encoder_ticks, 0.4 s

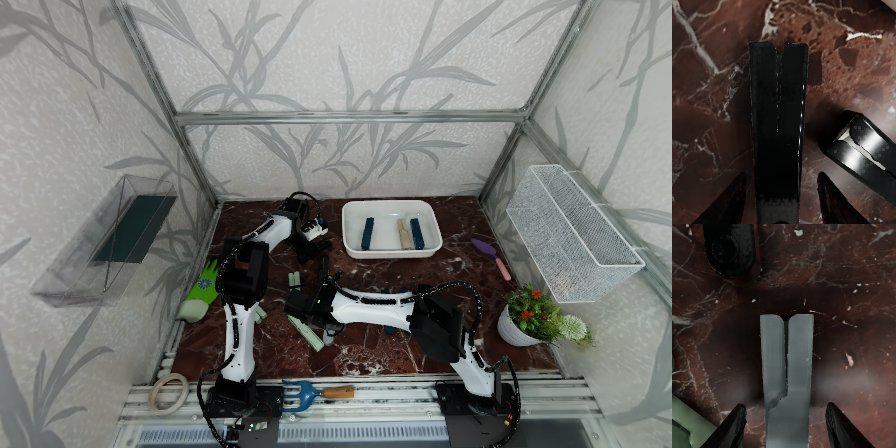R joints 69 126 97 -56 20 73, 212 83 39, 34 -4 -94, -9 -100 1, 54. L joints -13 126 97 -46 12 36, 458 161 32, 19 -25 -95, -77 -64 2, 51. Camera -121 61 882, 64 0 -77, -1 -100 -1
2829,3483,3156,1415,2270,2877,54,1899,3486,3153,1528,2184,2452,51

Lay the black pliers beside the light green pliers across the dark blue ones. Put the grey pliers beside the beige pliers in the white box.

2828,3496,3126,1459,2266,2876,49,1900,3507,3143,1563,2189,2467,46
